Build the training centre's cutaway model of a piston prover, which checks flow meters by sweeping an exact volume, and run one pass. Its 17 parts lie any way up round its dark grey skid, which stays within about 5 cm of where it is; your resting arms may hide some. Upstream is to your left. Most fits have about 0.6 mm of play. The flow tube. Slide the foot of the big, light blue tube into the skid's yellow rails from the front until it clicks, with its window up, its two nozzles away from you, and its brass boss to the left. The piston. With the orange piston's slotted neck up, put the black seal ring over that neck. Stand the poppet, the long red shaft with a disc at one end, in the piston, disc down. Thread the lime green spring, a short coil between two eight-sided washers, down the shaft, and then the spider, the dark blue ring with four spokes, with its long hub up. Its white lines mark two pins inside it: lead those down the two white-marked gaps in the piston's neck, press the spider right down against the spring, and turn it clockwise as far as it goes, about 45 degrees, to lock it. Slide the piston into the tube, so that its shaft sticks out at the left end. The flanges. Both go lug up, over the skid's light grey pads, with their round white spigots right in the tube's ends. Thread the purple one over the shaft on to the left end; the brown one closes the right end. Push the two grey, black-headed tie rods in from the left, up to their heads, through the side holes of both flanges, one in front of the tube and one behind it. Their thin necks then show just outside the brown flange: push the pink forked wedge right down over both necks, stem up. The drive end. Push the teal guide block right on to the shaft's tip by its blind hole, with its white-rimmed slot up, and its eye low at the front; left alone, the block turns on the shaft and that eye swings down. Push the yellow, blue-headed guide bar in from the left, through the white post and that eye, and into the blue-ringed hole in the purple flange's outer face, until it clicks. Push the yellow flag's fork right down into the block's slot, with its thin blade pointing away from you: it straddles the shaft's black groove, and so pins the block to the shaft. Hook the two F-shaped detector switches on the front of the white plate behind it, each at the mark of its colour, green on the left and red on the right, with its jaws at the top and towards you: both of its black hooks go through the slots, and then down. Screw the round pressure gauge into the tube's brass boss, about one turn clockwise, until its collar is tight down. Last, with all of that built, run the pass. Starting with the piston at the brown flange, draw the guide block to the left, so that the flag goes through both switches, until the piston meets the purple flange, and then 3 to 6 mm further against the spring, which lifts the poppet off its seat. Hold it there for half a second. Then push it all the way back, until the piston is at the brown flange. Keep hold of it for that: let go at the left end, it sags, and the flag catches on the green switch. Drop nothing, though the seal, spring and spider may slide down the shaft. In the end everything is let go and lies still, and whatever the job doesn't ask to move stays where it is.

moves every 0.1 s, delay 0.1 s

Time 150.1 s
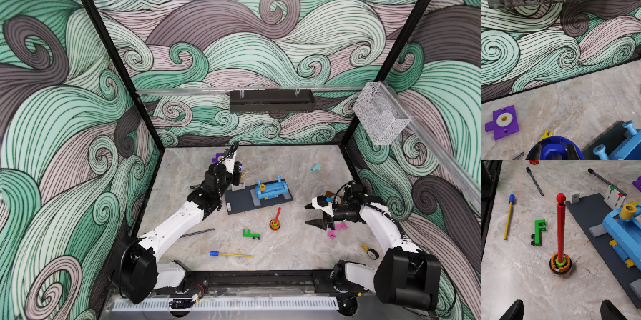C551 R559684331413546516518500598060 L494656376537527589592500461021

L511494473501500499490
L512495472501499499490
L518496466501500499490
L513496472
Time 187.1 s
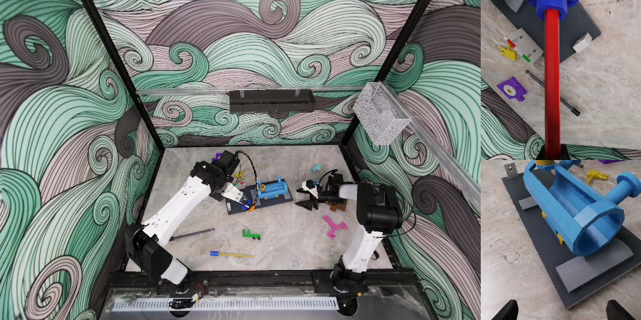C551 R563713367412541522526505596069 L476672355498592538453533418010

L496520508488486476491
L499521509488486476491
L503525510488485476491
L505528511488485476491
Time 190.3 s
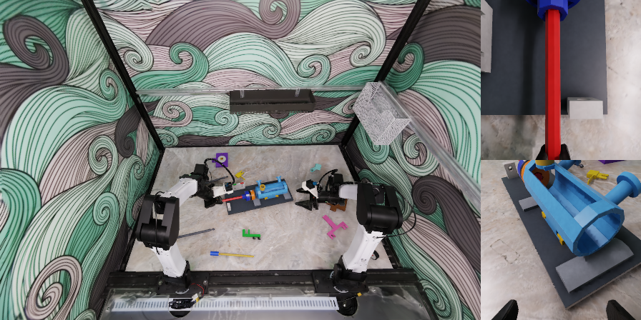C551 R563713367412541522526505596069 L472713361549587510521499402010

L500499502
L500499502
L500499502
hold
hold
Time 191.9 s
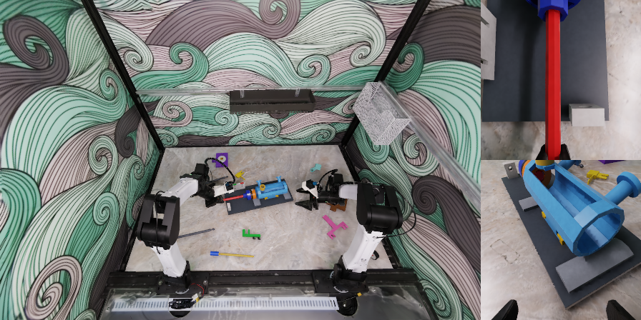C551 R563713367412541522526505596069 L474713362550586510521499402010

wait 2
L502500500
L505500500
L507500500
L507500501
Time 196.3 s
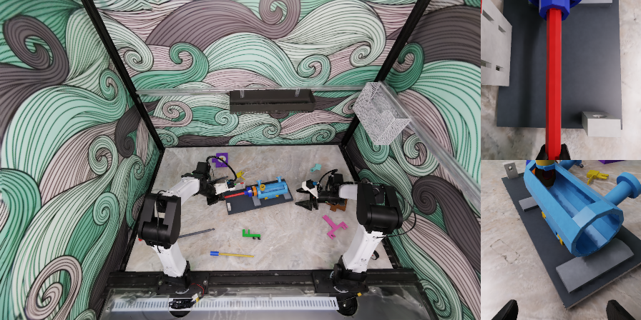C551 R563713367412541522526505596069 L475712366550586514523503403010

L493502488496501500491
L493502488496501500491
L495502488496501500491
L498500491
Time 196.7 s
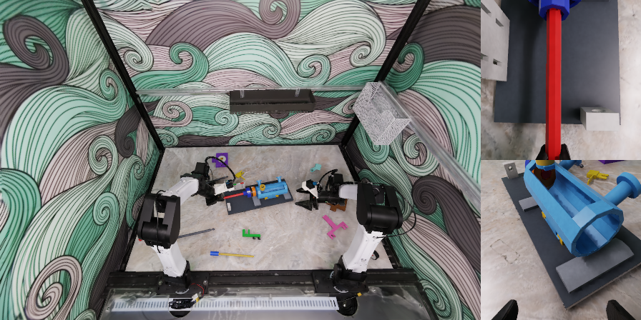C551 R563713367412541522526505596069 L474713364550586513523501403010

L500498495
L500497499
L500497500
L500497501
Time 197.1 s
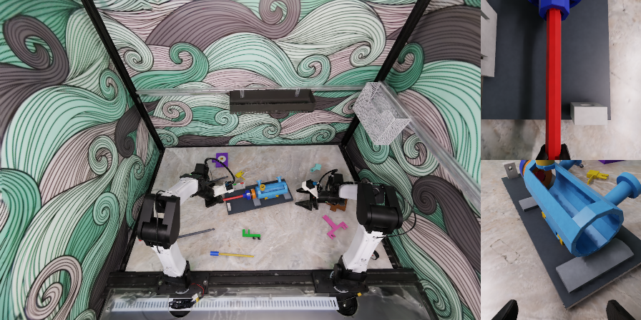C551 R563713367412541522526505596069 L473713362550586510522499402010

L500498501
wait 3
L503500501500501500491
L506500501
L508500501
L509500503500502500491
L510499504
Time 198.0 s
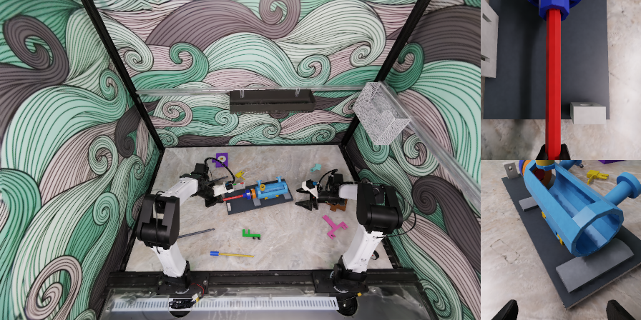C551 R563713367412541522526505596069 L474713362550586510522499402010

L510499506
L509500508
L507501507
L505503505
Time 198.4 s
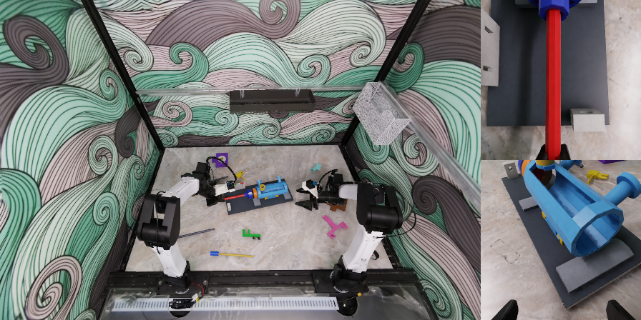C551 R563713367412541522526505596069 L475711363551586511520501402010

L504505503
L504506503
L504506503
L504506503
L504505502
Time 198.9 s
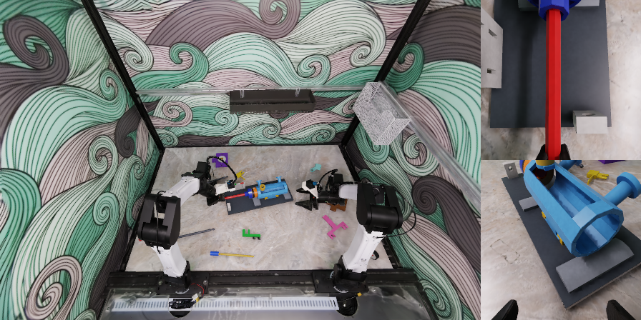C551 R563713367412541522526505596069 L476711364551586511520500402010

L502503501
L502501502
L501500502
L499500502
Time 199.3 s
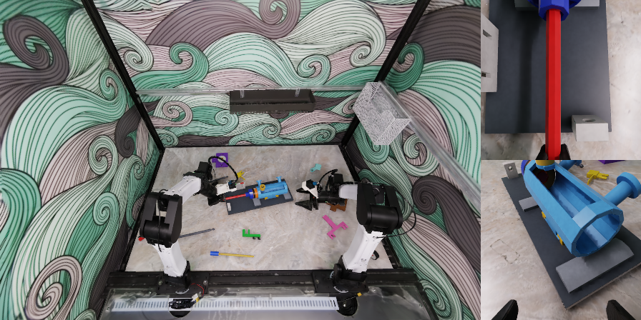C551 R563713367412541522526505596069 L477713364550586509520499402010

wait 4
L502500502
L506500502
L508499503
L507500503
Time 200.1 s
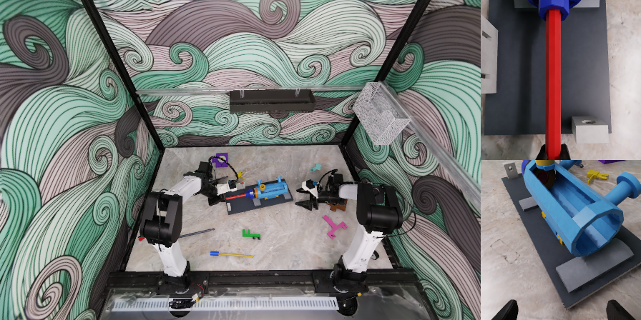C551 R563713367412541522526505596069 L477713364550586509520498402010

L504500503
L501500503
L500500503
L500500503
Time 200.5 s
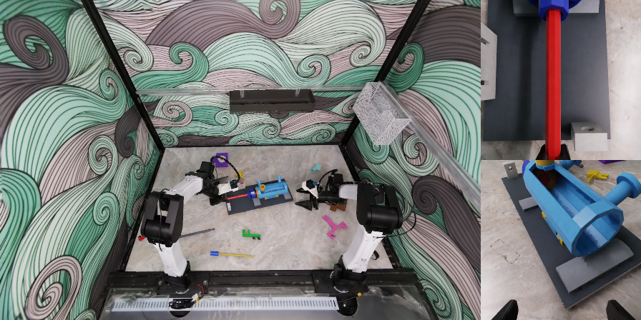C551 R563713367412541522526505596069 L479713364550586509520498402010

L500500503
L500500503
L500500502
L500500502
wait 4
L506500502
L513500502
L517500503
L518501502
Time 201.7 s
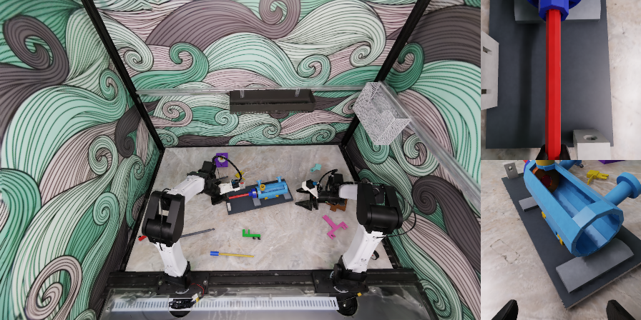C551 R563713367412541522526505596069 L481713365550586510520500402010

L516501501
L516501501
L518501501
L521501502
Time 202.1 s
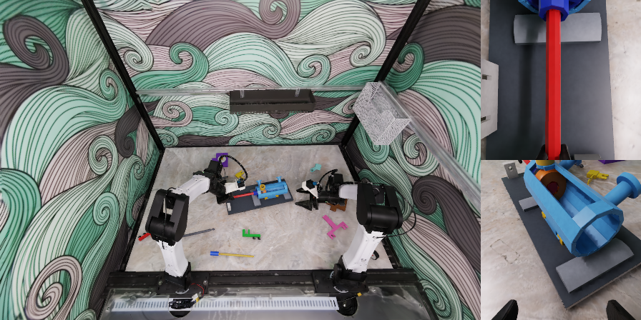C551 R563713367412541522526505596069 L487713366551586510520500402010

L524501503499500500491
L526501503
L526501503
L526501502
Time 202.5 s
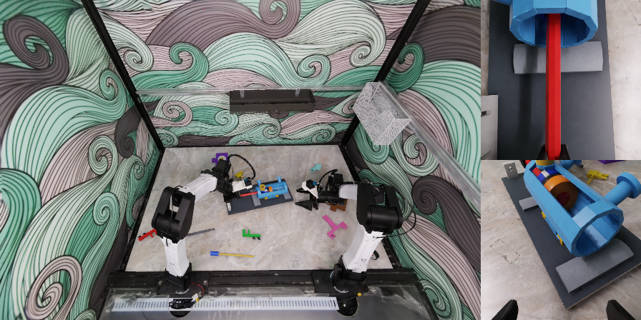C551 R563713367412541522526505596069 L495713368551585510519501402010

L517501500
L515501500
L513501500
L515501501
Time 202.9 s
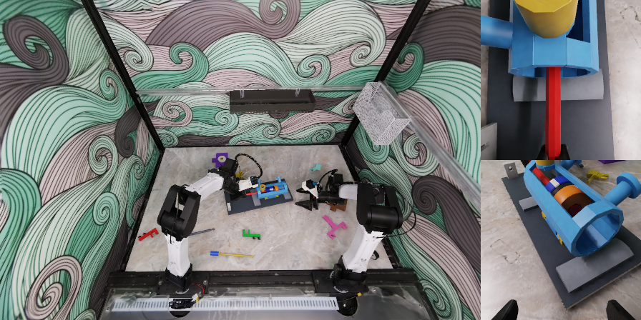C551 R563713367412541522526505596069 L502712369551585511519501402010

L511501500
L508501500
L506501500
L507501500
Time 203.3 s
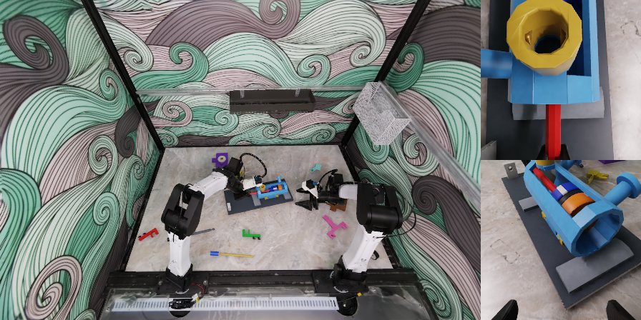C551 R563713367412541522526505596069 L506712370551585510519501402010

L507501500
L507501500
L506501500
L503501500
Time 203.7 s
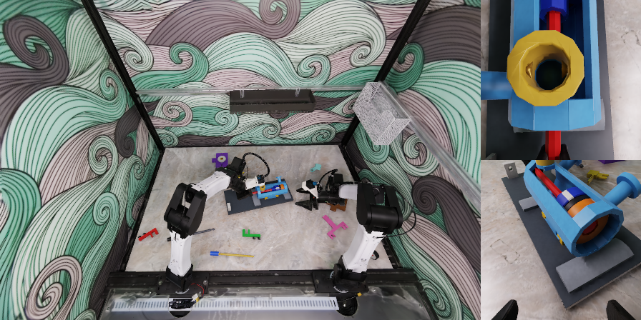C551 R563713367412541522526505596069 L509712371551585510519501402010

hold
L498502498
L497502498
L497502498
L497502498
L498502498
L498502498
L498501498
L498501499
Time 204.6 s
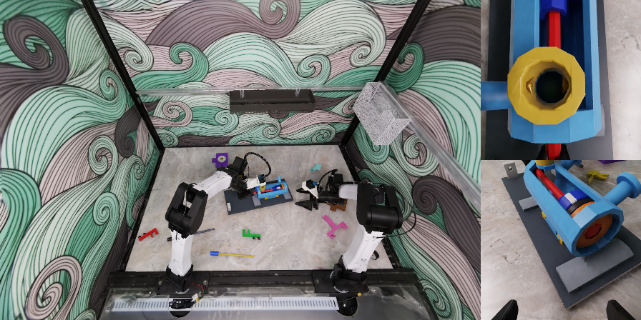C551 R563713367412541522526505596069 L510712371551585510519500402010

L498502499
L498502499
L498502499
L498502499
L498502499
L499502498
L499502498
L499502499
L498502499
L498502499
L499502498
L499501498
L499501498
L499501499
L499501499
L499501499500499501527
L499501499500499500527
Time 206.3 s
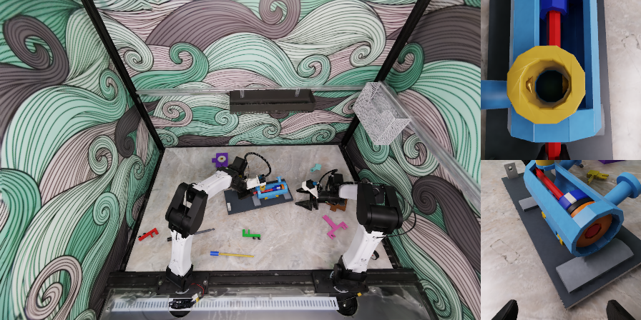C551 R563713367412541522526505596069 L510712371551586510520500402013

L500501499500499500520
hold
L502499500
L502498500
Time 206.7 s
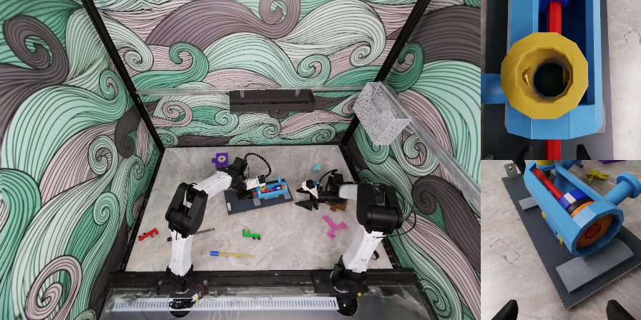C551 R563713367412541522526505596069 L509713370549586510520500402036

L502498501
L502497501
L502496502
L502496502
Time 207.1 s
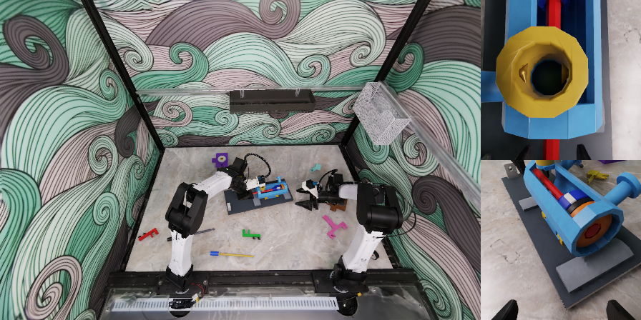C551 R563713367412541522526505596069 L509714370549586510521499402036

L502496501
L501497501
L501497500
L501497500
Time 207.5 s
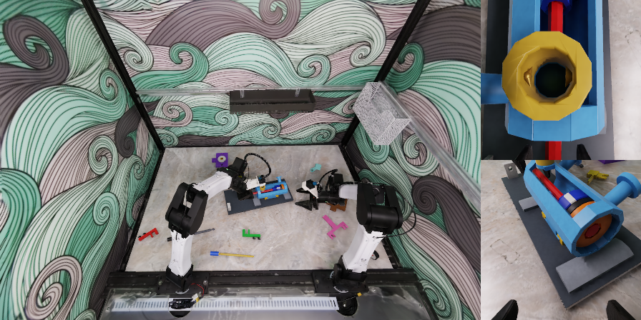C551 R563713367412541522526505596069 L510713371550586511521500402036

L501497499
L501497500
L501497500
L501498500
L501497500
L501498500
L500498500
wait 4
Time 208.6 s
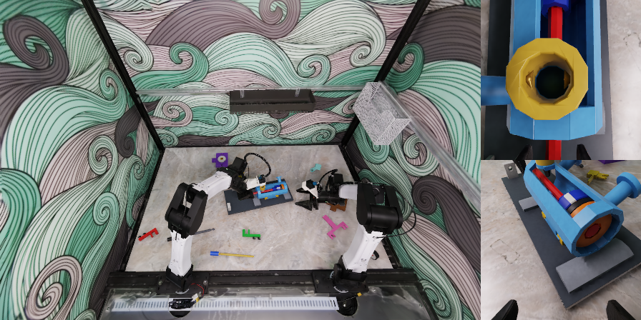C551 R563713367412541522526505596069 L510713371550586511521500402036

hold
R502496497495504495476 L493490499
R503491494490508490476 L486480499
R506489491486513486487 L481471496
R509492490483516485500 L478467496
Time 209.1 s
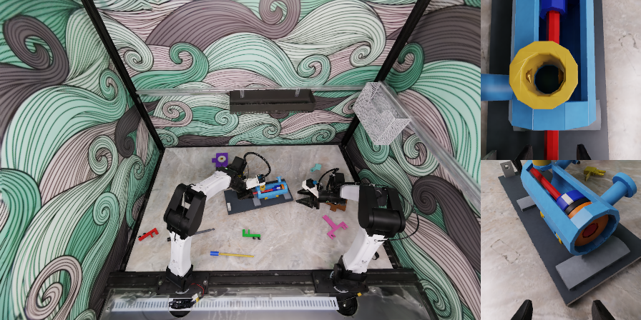C551 R564711366415546524530506595046 L509710370551586511520500402036

R511500488481519485500 L476469507500493500540
R514506488479521485500 L477473516500486499540
R516508488480523485500 L476479524501479499537
R518506490483524485500 L475483529501475499517
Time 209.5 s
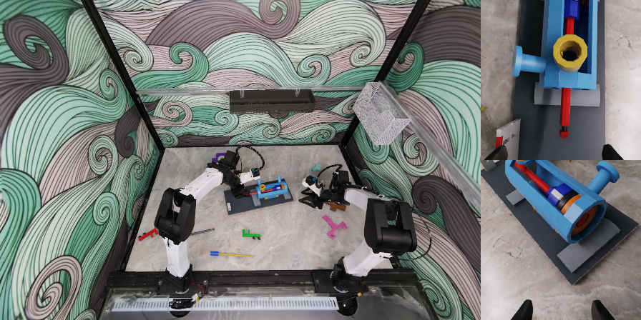C551 R567707363427561530547513587046 L502700372552584516527502404079

R520506491485526486500 L474486534503472499509
R521506492486526486500 L473488539504470498500
R523506493488528487500 L473491541505469498500
R524506493490528488500 L472495541506469498500
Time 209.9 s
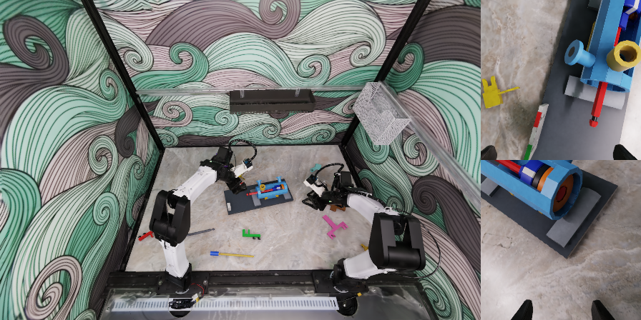C551 R572706361443574537567516573046 L496695380549582529550501413092

R526507493492529489500 L471500540505469499500
R527506494494530489500 L471502540505468499500
R527506496495530490500 L470505542506468499500
R528504497498530490500 L469510542506467499500
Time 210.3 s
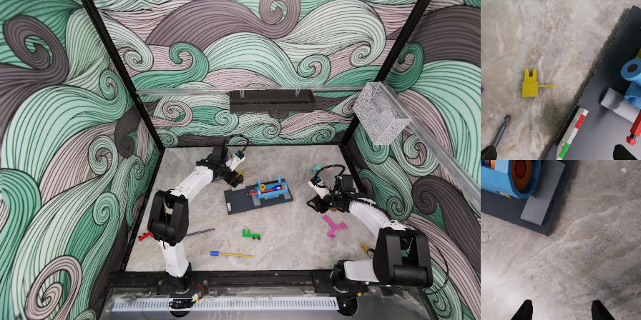C551 R578707357461582542584513552046 L489693389541580544571502430092

R529503499500531491500 L468517542505467499500
R529503499502531491500 L468523542504467499500
R529502500504531492500 L467530543504467499500
R530502501506531493500 L466535542503467499500
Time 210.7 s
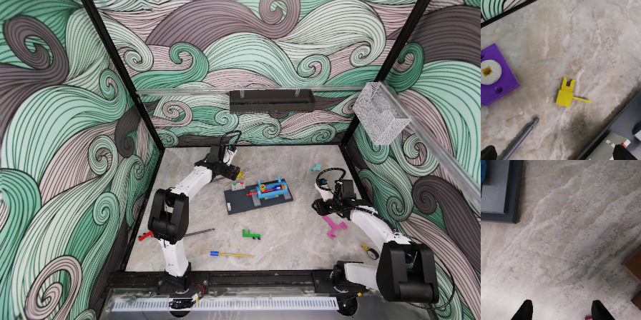C551 R584709354480586547596507527046 L483694399530576558588502452092

R531501501508532493500 L466537541504466499500
R531500502510531494500 L465537541505466499500
R529498503511529494500 L467536540505468499500
R526497504512527495500 L469533537506471499500
